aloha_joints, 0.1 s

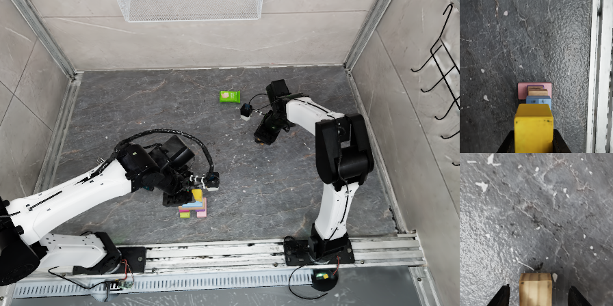R joints 14 113 76 -38 -14 -45, 398 -171 31, 17 28 -94, 86 -51 1, 50. L joints -52 77 59 -56 12 37, 149 62 132, 1 -35 -94, -100 0 -1, 28. Camera -108 -29 862, 47 -3 -88, -4 -100 1
[-0.901, 1.338, 1.028, -0.975, 0.205, 0.653, 0.30, 0.237, 1.971, 1.326, -0.672, -0.244, -0.778, 0.54]

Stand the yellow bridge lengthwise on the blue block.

[-0.911, 1.356, 1.006, -0.959, 0.198, 0.637, 0.19, 0.236, 1.995, 1.306, -0.652, -0.242, -0.789, 0.55]
